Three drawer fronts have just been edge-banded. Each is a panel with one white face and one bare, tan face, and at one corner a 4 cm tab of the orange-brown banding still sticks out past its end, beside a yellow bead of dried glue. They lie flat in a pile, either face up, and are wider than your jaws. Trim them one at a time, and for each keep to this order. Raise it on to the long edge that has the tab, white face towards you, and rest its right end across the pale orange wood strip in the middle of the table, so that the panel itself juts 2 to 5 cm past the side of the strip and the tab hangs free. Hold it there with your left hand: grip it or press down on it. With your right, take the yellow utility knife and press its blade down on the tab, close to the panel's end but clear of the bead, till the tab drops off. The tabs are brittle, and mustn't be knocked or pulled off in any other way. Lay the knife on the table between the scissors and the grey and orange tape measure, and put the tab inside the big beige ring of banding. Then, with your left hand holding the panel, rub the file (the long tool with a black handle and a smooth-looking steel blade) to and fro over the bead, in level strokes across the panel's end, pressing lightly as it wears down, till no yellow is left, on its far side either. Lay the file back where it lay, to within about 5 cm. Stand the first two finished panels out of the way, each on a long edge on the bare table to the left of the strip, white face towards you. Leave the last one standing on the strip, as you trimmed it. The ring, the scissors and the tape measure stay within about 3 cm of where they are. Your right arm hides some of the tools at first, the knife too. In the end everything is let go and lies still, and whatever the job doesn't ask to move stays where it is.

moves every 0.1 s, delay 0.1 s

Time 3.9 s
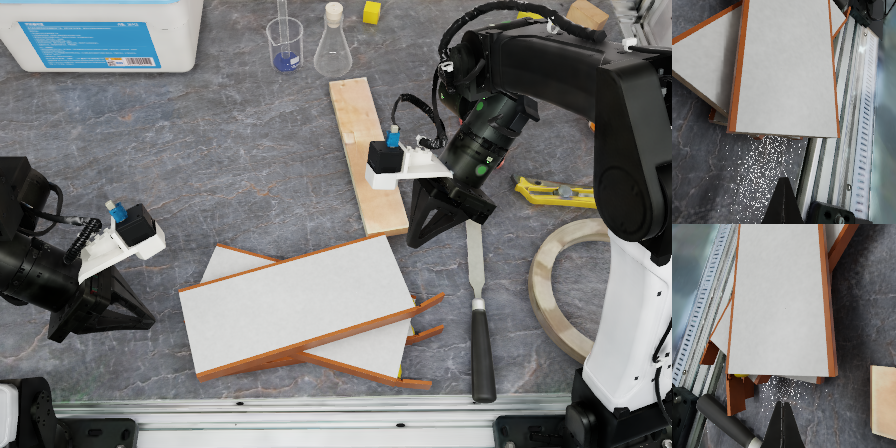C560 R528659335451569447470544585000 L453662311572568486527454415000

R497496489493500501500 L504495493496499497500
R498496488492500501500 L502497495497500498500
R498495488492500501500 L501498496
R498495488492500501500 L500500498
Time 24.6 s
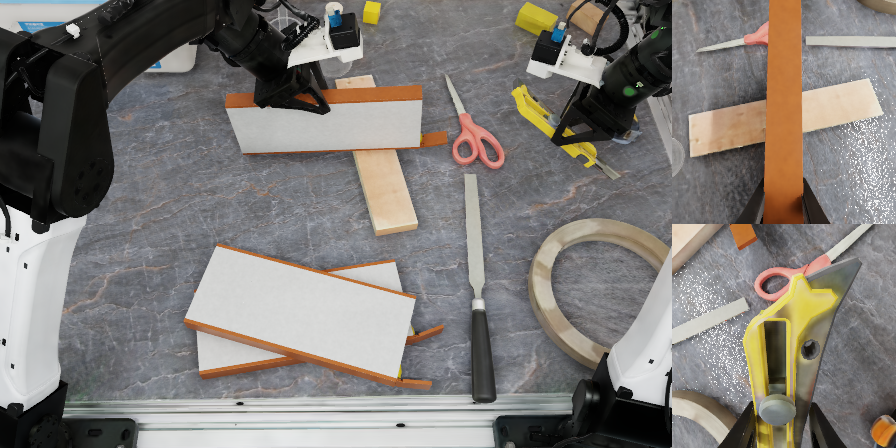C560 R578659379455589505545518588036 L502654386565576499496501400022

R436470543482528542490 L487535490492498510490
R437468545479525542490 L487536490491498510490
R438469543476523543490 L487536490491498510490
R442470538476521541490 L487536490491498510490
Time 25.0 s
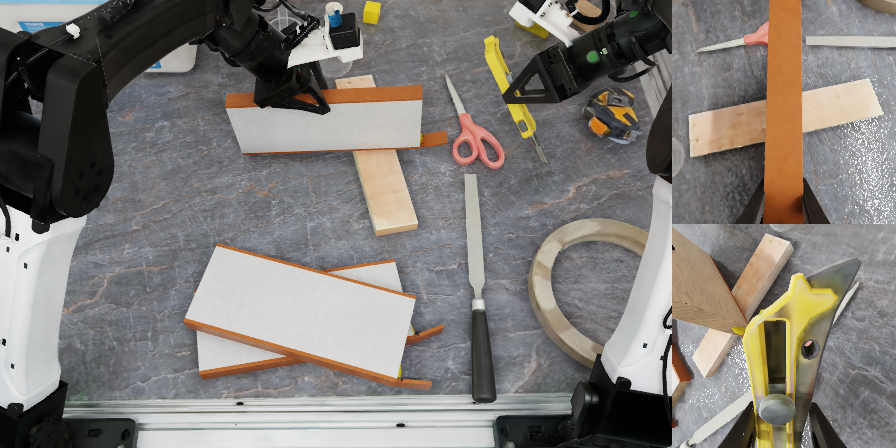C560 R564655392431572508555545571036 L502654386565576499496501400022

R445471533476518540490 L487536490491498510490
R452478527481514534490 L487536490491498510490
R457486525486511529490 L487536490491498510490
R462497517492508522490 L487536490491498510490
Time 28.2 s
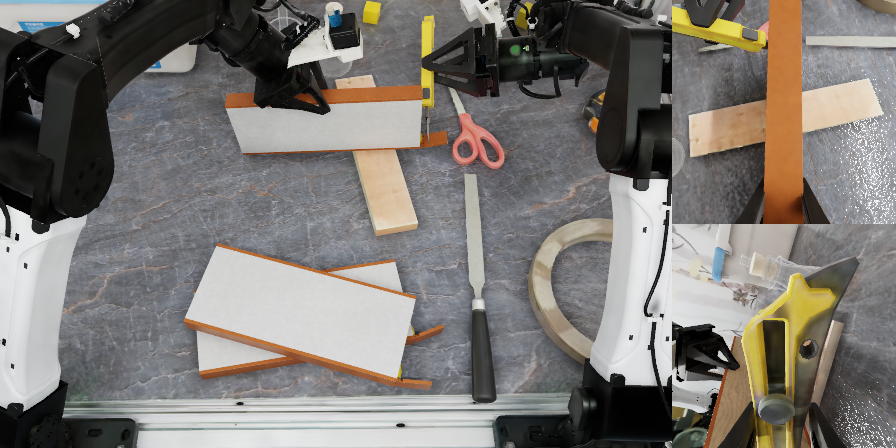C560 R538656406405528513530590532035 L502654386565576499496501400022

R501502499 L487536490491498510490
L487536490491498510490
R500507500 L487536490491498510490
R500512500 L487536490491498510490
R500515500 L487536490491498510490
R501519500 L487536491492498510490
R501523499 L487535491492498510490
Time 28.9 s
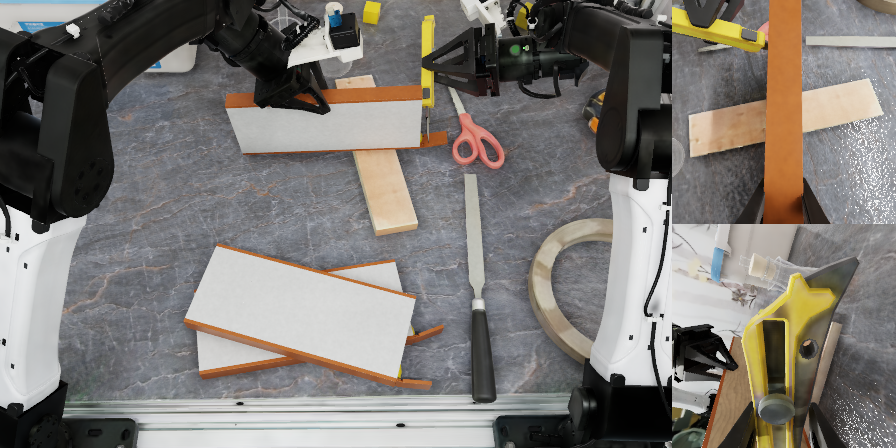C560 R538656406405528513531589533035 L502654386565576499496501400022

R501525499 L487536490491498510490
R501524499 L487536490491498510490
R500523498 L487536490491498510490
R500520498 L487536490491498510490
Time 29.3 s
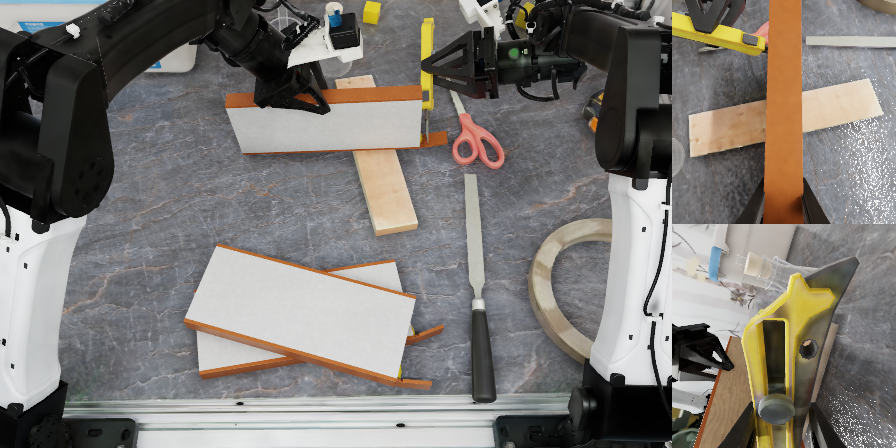C560 R538658406405528513531589534035 L502654386565576499496501400022

R500518498 L487536490491498510490
R500517498 L487535490491498510490
R500517498 L487536490492498510490
R500516498 L487536491492498510490
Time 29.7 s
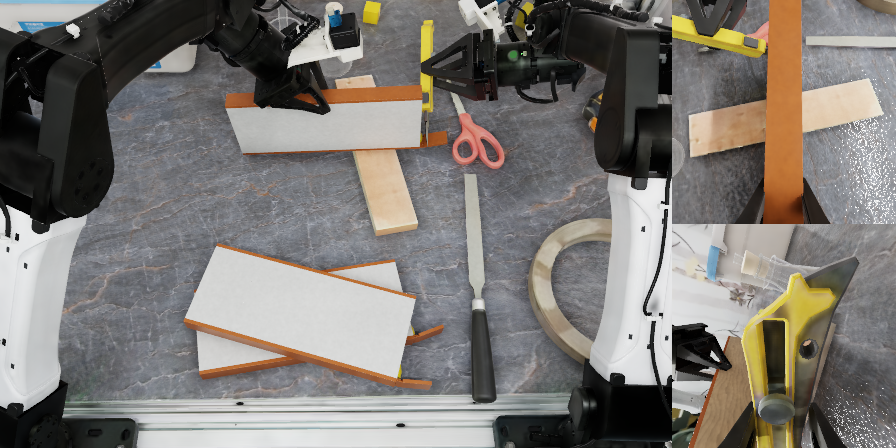C560 R538659406405528513531589534035 L502654386565576499496501400022

R500511499 L487536491492498510490
R500504500 L487536490491498510490
L487536490491498510490
R500497500 L487536490491498510490
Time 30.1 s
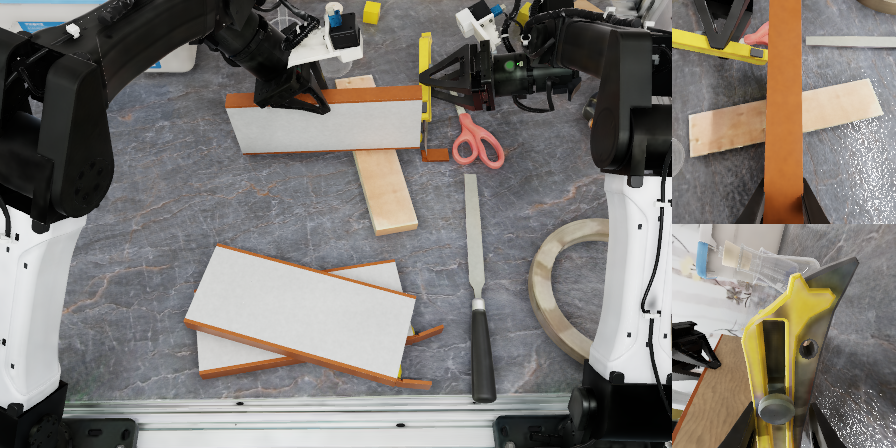C560 R538664406405528512531590531035 L502654386565576499496501400022

R500497500 L487536490491498510490
R500497500 L487536490491498510490
R500497500 L487536490491498510490
R500497500 L487536490491498510490
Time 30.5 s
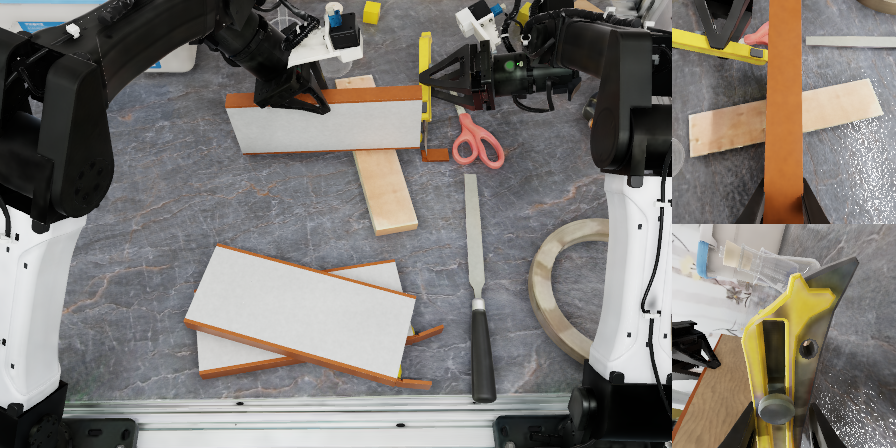C560 R538664406405528512531590532035 L502654386565576499496501400022

R500497500 L487536490492498510490
R500497500 L487536491492498510490
R500497500 L487536490491498510490
R500497500 L487536490491498510490
R500497500 L487536490491498510490
R500497500 L487536490491498510490
R500497500 L487536490491498510490
R500498500 L487536490491498510490
R500498500 L487536490491498510490
R500497500 L487535491492498510490
R503487500 L487535491492498510490
R506476500 L487536490491498510490
R517466496500500495490 L487536490491498510490
R529458493500502490490 L487536490491498510490
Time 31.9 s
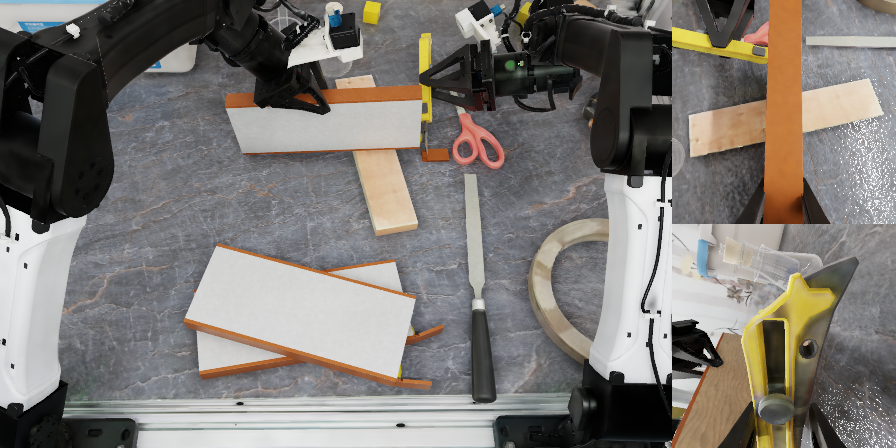C560 R538662405405529511531590530035 L502654386565576499496501400022

R543461488498504480490 L487536490491498510490
R551470483494505472490 L487536490491498510490
R552487483491505462490 L487536490492498510490
R551502484488505456490 L487536490492498510490
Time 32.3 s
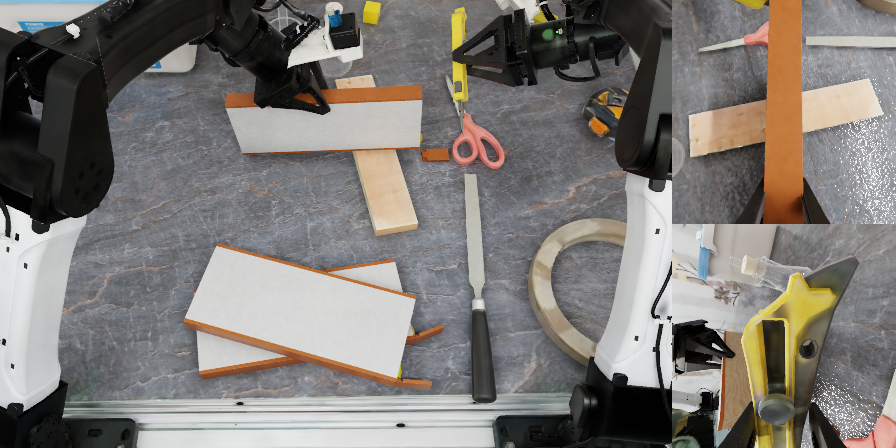C560 R550651405412545516547583529035 L502654386565576499496501400022

R550515484485506452490 L487536490491498510490
R552519486484507450490 L487536490491498510490
R554520487484509449490 L487536490491498510490
R554521489484510449490 L487536490491498510490
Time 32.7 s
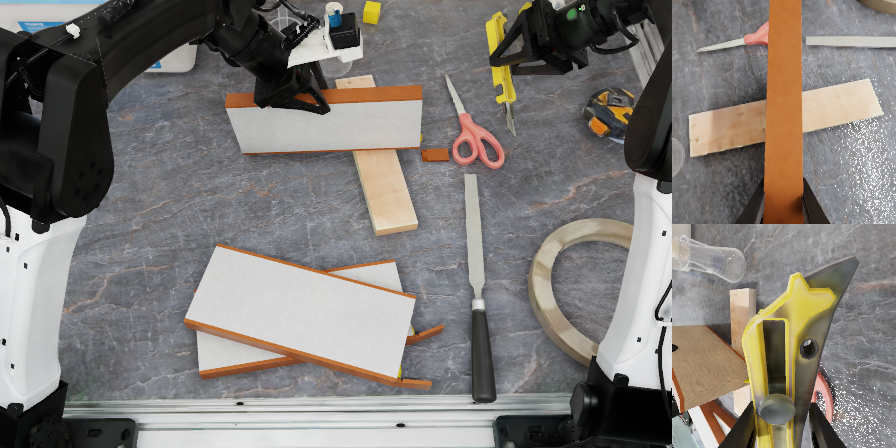C560 R563652403440579515580557520035 L502654386565576499496501400022

R550530488484510452490 L487536490491498510490
R548539489484510454490 L487536490491498510490
R540554491486509464490 L487536490491498510490
R533562494489508472490 L487536490492498510490
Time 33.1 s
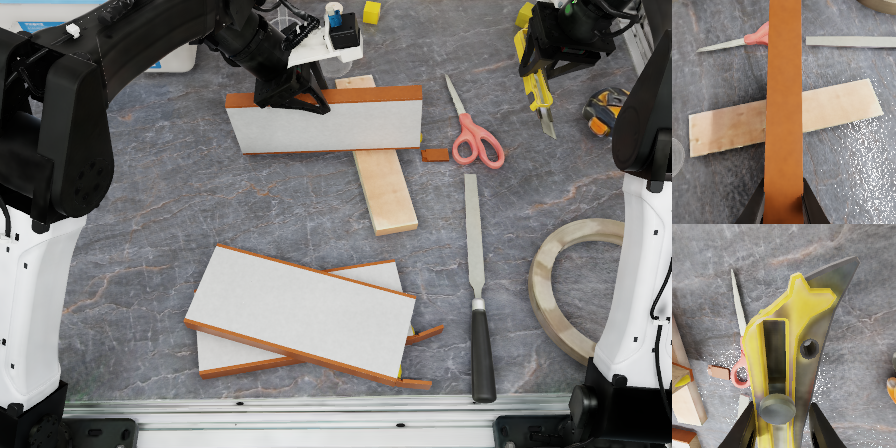C560 R574656402479597510597520511035 L502654386565576499496501400022

R524560496492507482490 L487536491492498510490
R517552502496505488490 L487536490491498510490
R511538506499504492490 L487536490491498510490
R508528506500503493490 L487536490491498510490
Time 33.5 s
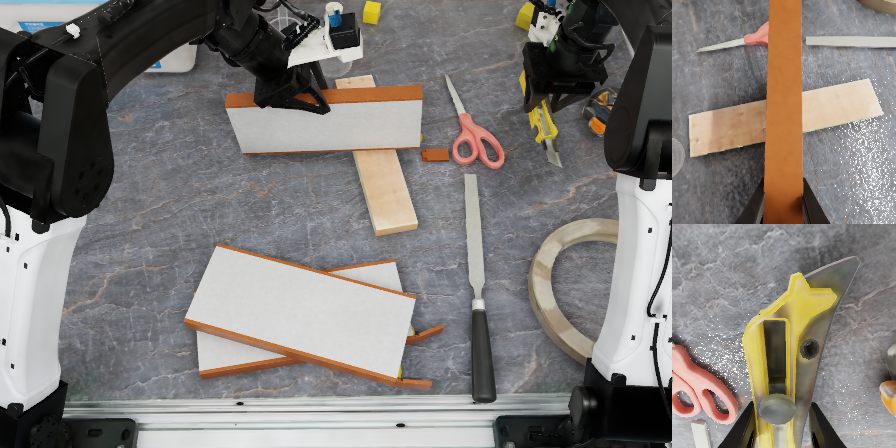C560 R578670399493600502600507507035 L502654386565576499496501400022

R507523504500503494490 L487536490491498510490
R506522501499503495490 L487536490491498510490
R505520499498503495518 L487536490491498510490
R505516499498503495518 L487536490492498510490
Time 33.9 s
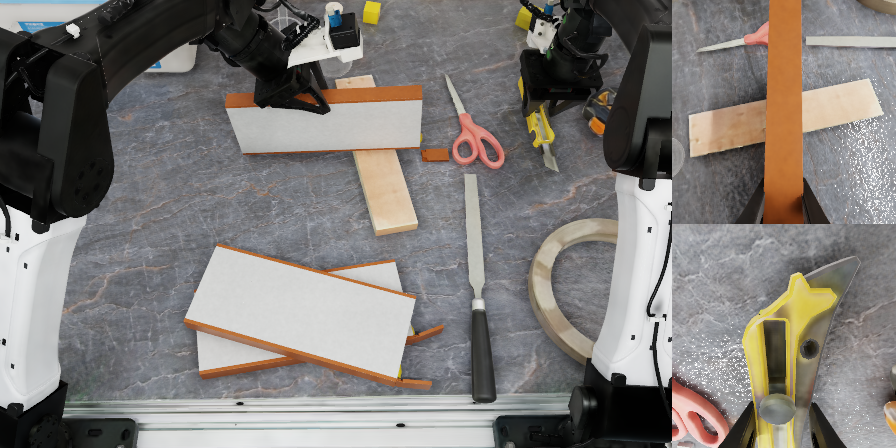C560 R579674401495600504600505507036 L502654386565576499496501400022

R505513499498503495516 L487536490491498510490
R505513498497503495500 L487536490491498510490
R505513497496503496500 L487536490491498510490
R505513496496503496500 L487536490491498510490
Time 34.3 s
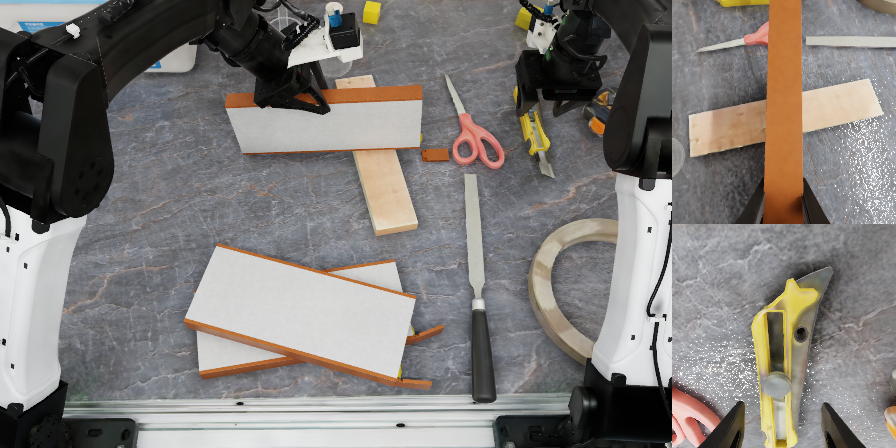C560 R579675402495600505600505507052 L502654386565576499496501400022

R504513497497502496500 L487536490492498510490
R502510497497501497500 L487536490491498510490
R501506498 L487536490491498510490
R500504498 L487536490491498510490
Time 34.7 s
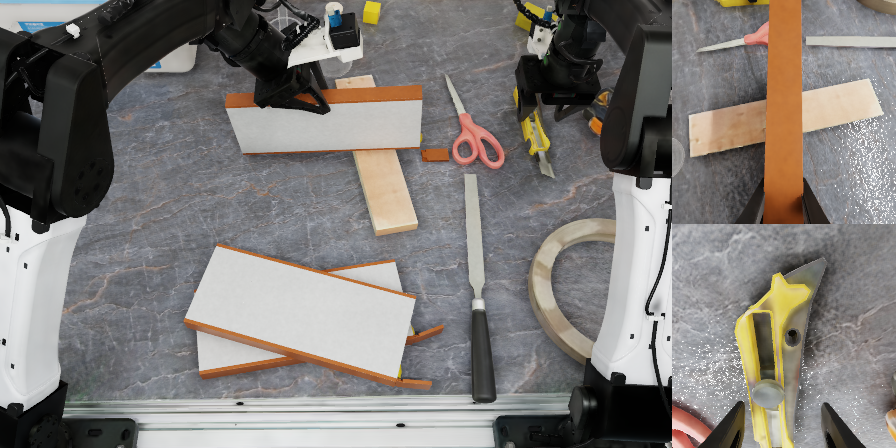C560 R580677401498600503600501505052 L502654386565576499496501400022

L487536490491498510490
L487536490491498510490
L487536490491498510490
L487535490492498510490
R500486499 L487535490492498510490
R500472499 L487536490491498510490
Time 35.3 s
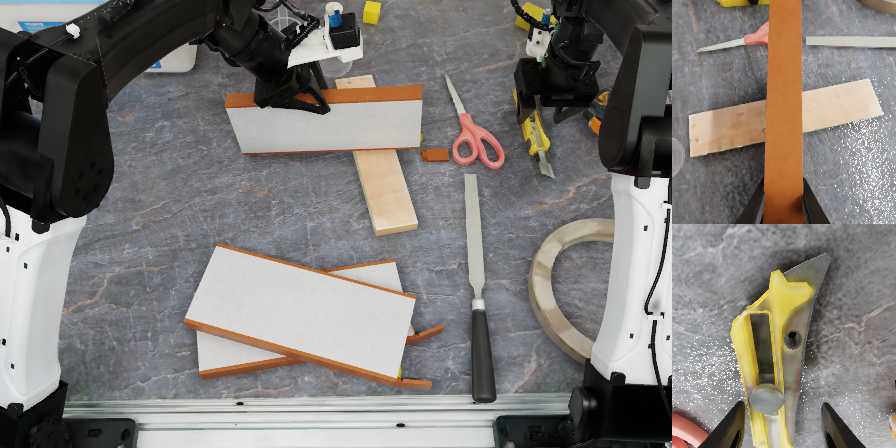C560 R580678401499600502600501505052 L502654386565576499496501400022

R497455498500504501500 L487536490491498510490
R495443498501507501500 L487536490491498510490
R486452490498519503500 L487536490491498510490
R477463483495529504500 L487536490491498510490
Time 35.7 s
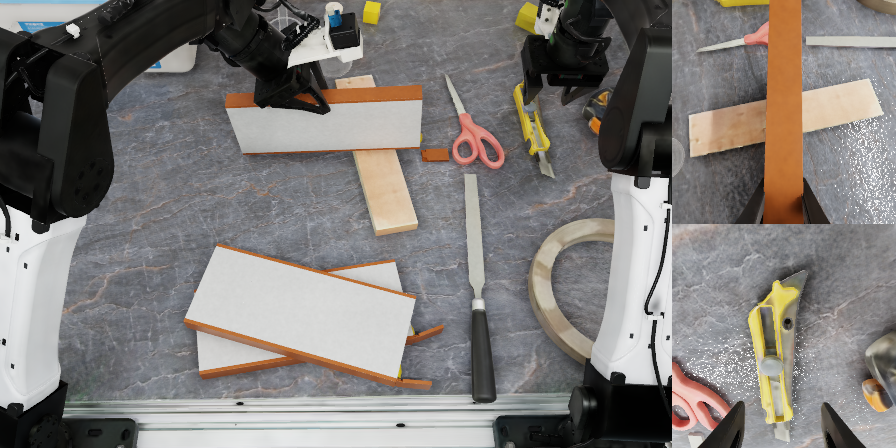C560 R580667402499600504600501500052 L502654386565576499496501400022

R469478477493539506500 L487536490491498510490
R465483478494545507500 L487536490492498510490
R463484480496550507500 L487536490492498510490
R464481481498553507500 L487536490491498510490
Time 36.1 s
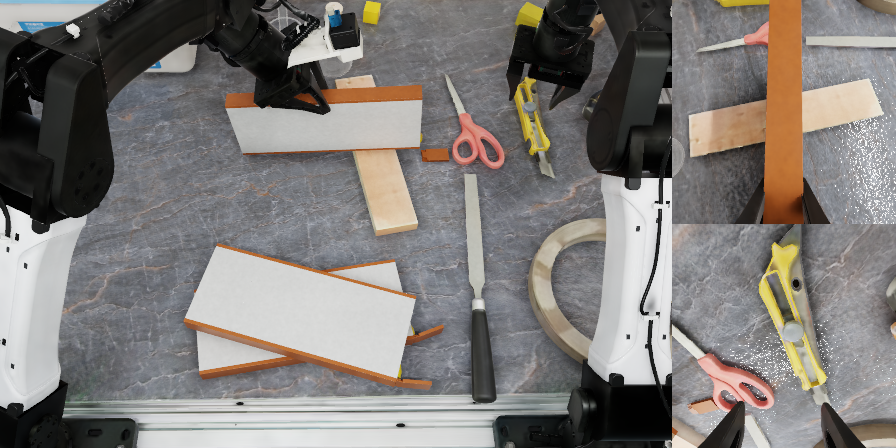C560 R573665398497600497594501466052 L502654386565576499496501400022

R464478485500554506500 L487536490491498510490
R464477489502554506500 L487536490491498510490
R463480492502555506500 L487536490491498510490
R463483492502555506500 L487536490491498510490
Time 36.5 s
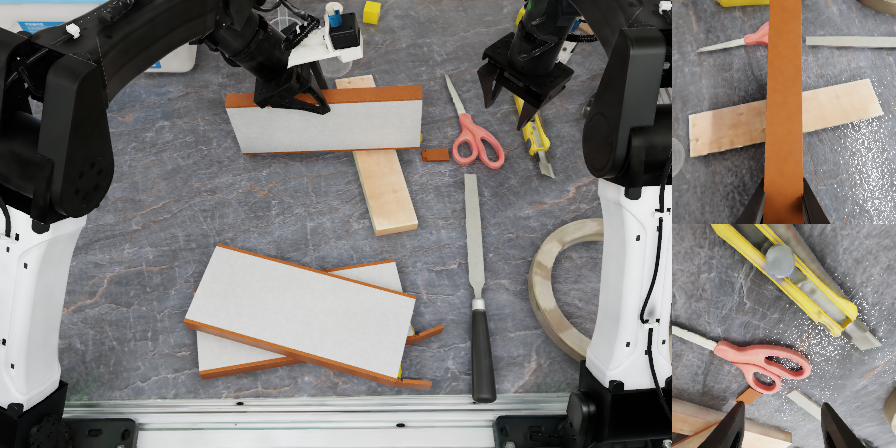C560 R563664391492599493567500425052 L502654386565576499496501400022

R464487493502552506500 L487536490491498510490
R465490495502549506500 L487536490492498510490
R468499500503539506500 L487536490492498510490
R471508503504530505500 L487536490491498510490
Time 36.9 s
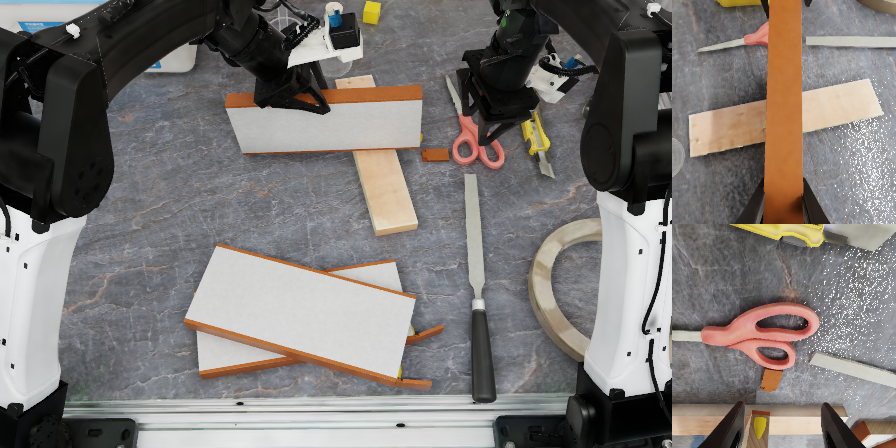C560 R553665386488599495525498403052 L502654386565576499496501400022

R478511506505519504500 L487536490491498510490
R483508508505511503500 L487536490491498510490
R490497510506506503500 L487536490491498510490
R494493509506504503500 L487536490491498510490
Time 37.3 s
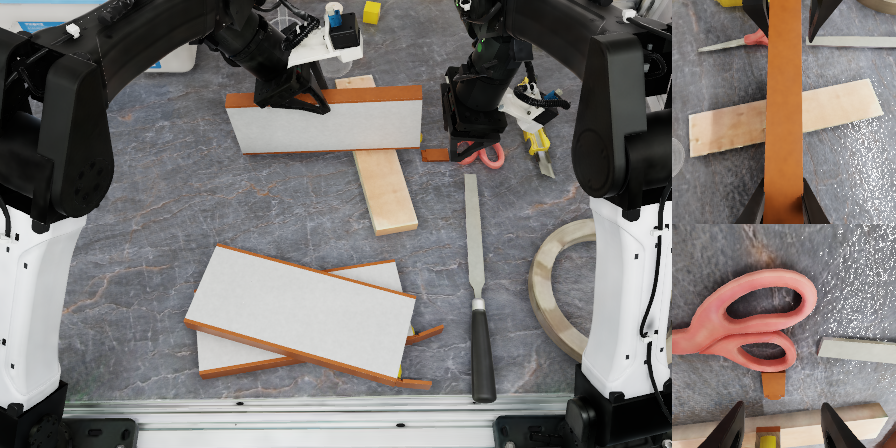C560 R548672385486599497507498400052 L502654386565576499496501400022

R497493505504502502500 L487536490491498510490
R497491502503501502500 L487536490491498510490
R497489503503501502500 L487536490492498510490
R497489502502500502500 L487535491492498510490
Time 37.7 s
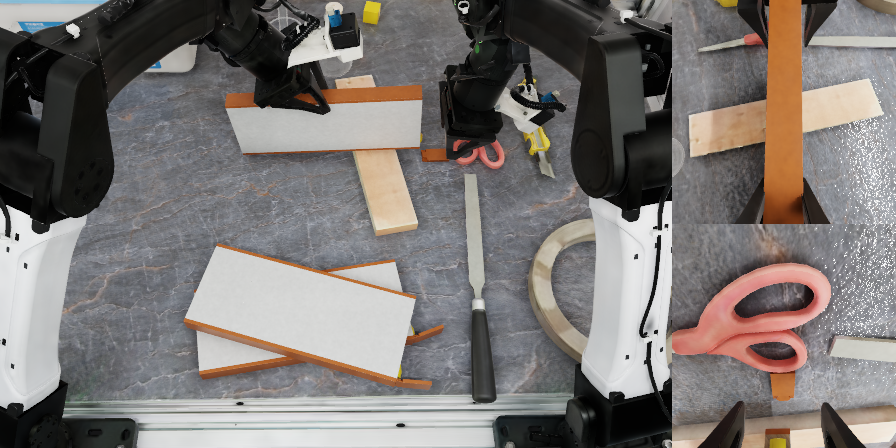C560 R547672386485599499505500400052 L502654386565576499496501400022

R498490501 L487536490491498510490
R498490501 L487536490491498510490
R499491502 L487536490491498510490
R499494501 L487536490491498510490
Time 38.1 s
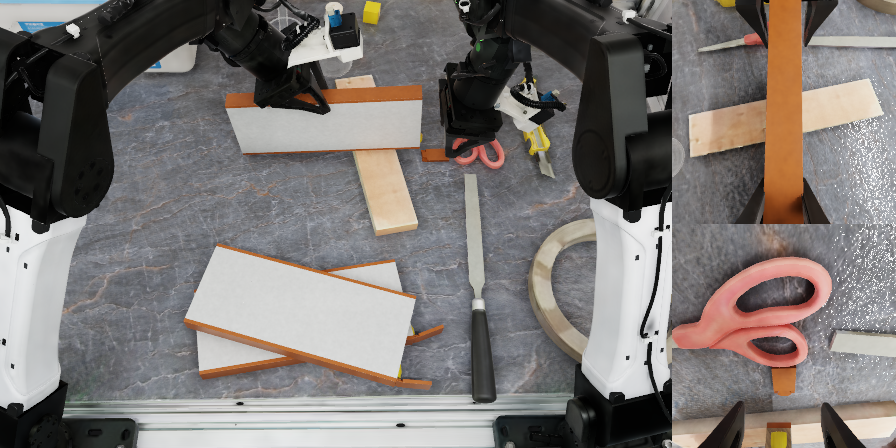C560 R547672386484599500504501400052 L502654386565576499496501400022

R500497500 L487535490491498510490
L487536490491498510490
L487536491492498510490
R495507500500498500500 L487535491492498510490
R490514499501496500500 L487536490492498510490
R490522499501496500500 L487536490491498510490
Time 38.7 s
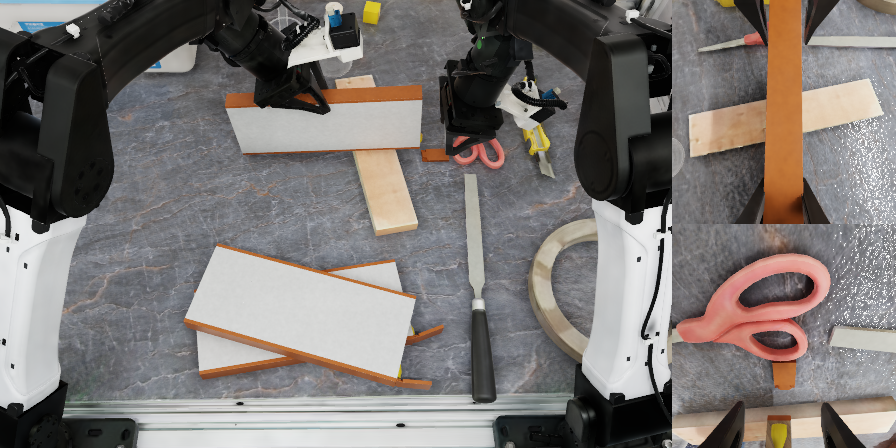C560 R547670386484599501504502400052 L502654386565576499496501400022

R492529499500497500500 L487536490491498510490
R497531499 L487536490491498510490
R500531501 L487536490491498510490
R501528500 L487536490491498510490
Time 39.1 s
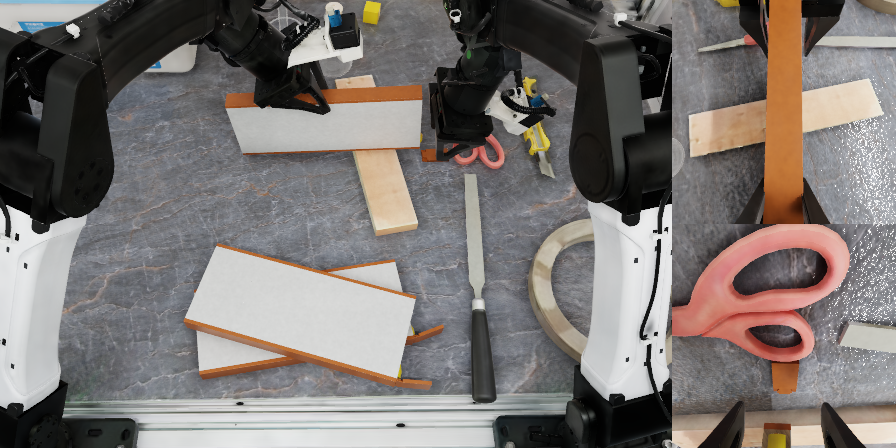C560 R544673386483598503507504400052 L502654386565576499496501400022

R501525499 L487536490491498510490
R501523498497499499500 L487536490491498510490
R501523496496499499500 L487536490492498510490
R502523495496499499500 L487536490492498510490
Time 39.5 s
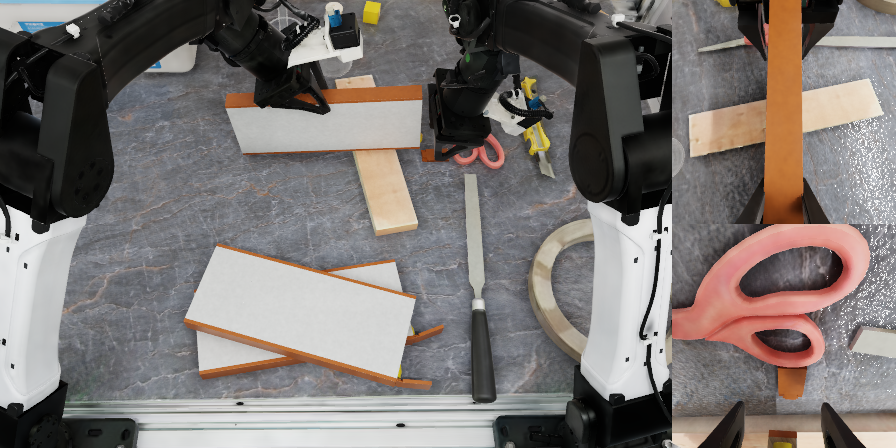C560 R543674387482598505507506400052 L502654386565576499496501400022

R502520495496499499500 L487536490491498510490
R501511497 L487536490491498510490
L487536490491498510490
L487536490491498510490
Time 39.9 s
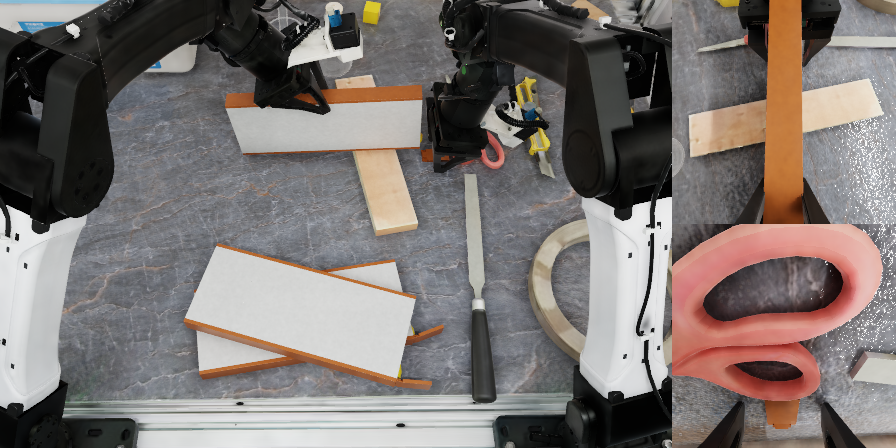C560 R544680386483599501507502400052 L502654386565576499496501400022

L487536490491498510490
R500500501501500500460 L487536490491498510490
R500500501501500500460 L487536490491498510490
R500500501500500500467 L487536490492498510490
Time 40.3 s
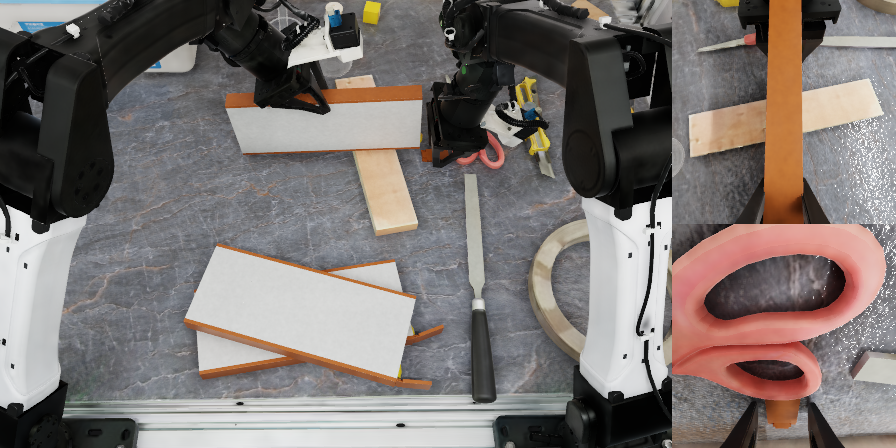C560 R544680386483599501508502400027 L502654386565576499496501400022

R501500500500500499481 L487535490492498510490
R501500500500500499482 L487536490491498510490
R501500500500500499482 L487536490491498510490
R504488500 L487536490491498510490
R507476500 L487536490491498510490
R513457498500499499490 L487536490491498510490
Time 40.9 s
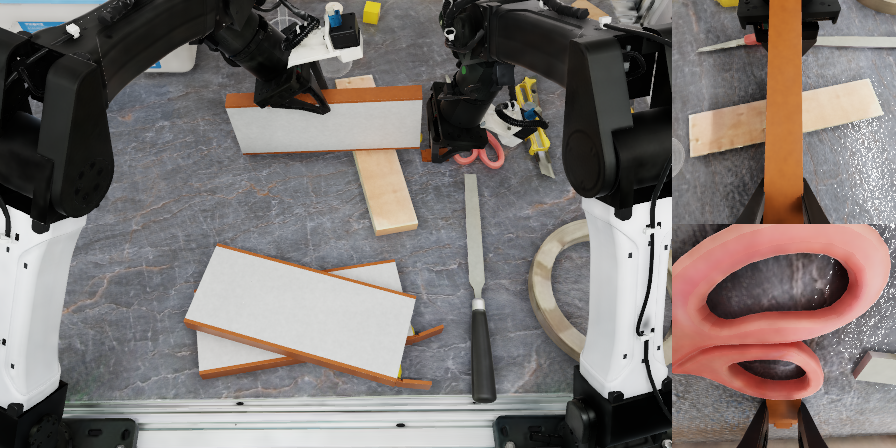C560 R544680386483599501508502400020 L502654386565576499496501400022

R518440496501498499490 L487536490491498510490
R527440483504492497490 L487536490492498510490
R535443471506487495490 L487535490492498510490
R544459453508478492490 L487536490491498510490
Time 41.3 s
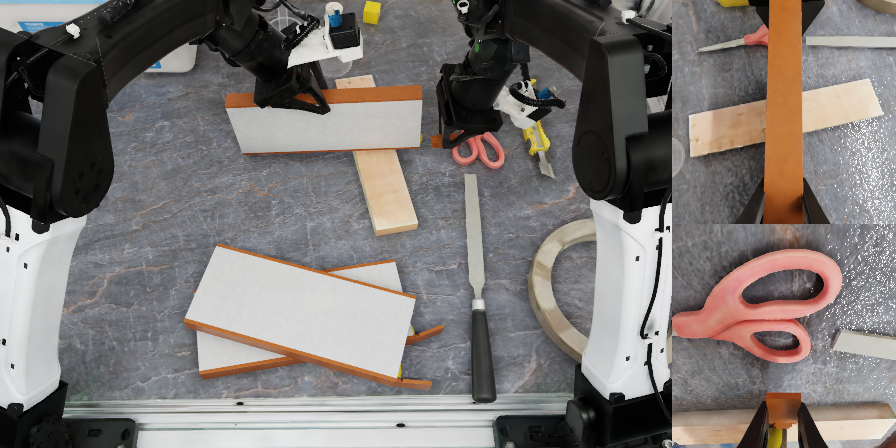C560 R547669385484599501513503401020 L502654386565576499496501400022

R549476442510471489490 L487536490491498510490
R552488438512465488490 L487536490491498510490
R552490444516462488490 L487536490491498510490
R551488452519460488490 L487536490491498510490
